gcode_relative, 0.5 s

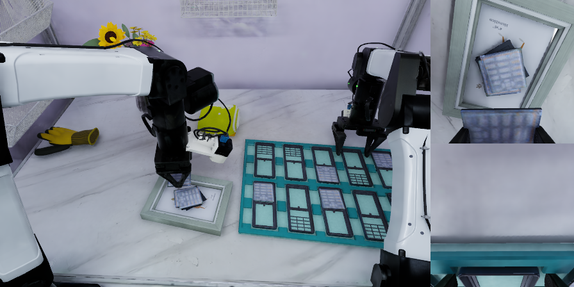R 404 -376 21, -31 3 -95, -9 -100 0, 69. L 238 75 109, 0 0 -100, -100 -9 0, 51. Camera -148 -32 558, 73 5 -68, 5 -100 -2

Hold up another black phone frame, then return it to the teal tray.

T1 G91 G1 X0.3 Y0.7 Z1.3 A0.0 B0.0 C0.0 S69.9
T2 G91 G1 X1.0 Y1.0 Z-0.8 A0.2 B0.0 C0.1 S47.4
